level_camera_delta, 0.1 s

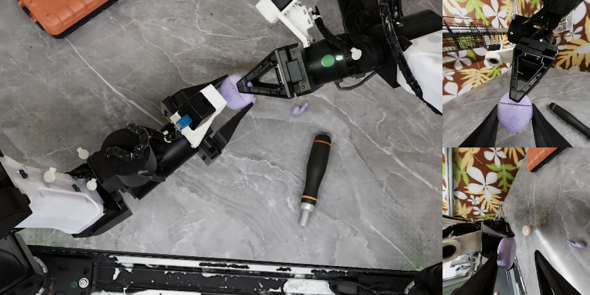R 43 636 283, -89 44 -11, 35 81 47, 53. L 17 638 266, 75 0 66, 65 15 -74, 49. Camera 803, 0 96 29, 100 0 0

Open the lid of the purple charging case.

R507505512499502499499 L500500500500500500458
